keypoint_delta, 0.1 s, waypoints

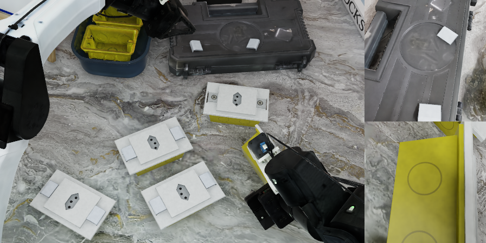R 173 705 325, -14 74 65, 81 -29 50, 89. L 11 610 621, 73 65 22, 29 0 -96, 39. Camera 746, 1 84 54, 100 -1 0

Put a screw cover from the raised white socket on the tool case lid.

R498501510489490512500488511 L500500500502499496498501504
